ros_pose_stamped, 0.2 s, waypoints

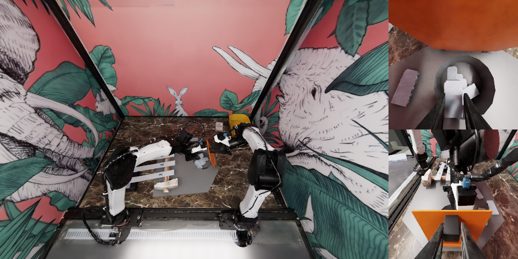R 317 -171 186, -10 89 -45, 99 12 0, 24. L 328 -85 82, 9 -64 -76, -99 -16 2, 29. Camera -43 -67 796, 64 1 -77, 3 -100 1
right_pose: {position: {x: 0.3167, y: -0.1711, z: 0.1861}, orientation: {x: -0.567, y: -0.636, z: -0.348, w: 0.392}}
right_gripper: {position: 0.0240}
left_pose: {position: {x: 0.3281, y: -0.0849, z: 0.0817}, orientation: {x: 0.716, y: -0.607, z: 0.257, w: 0.231}}
left_gripper: {position: 0.0287}

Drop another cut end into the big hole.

right_pose: {position: {x: 0.3167, y: -0.1713, z: 0.1861}, orientation: {x: -0.567, y: -0.636, z: -0.348, w: 0.391}}
right_gripper: {position: 0.0102}
left_pose: {position: {x: 0.3197, y: -0.0909, z: 0.0985}, orientation: {x: 0.702, y: -0.611, z: 0.270, w: 0.248}}
left_gripper: {position: 0.0000}
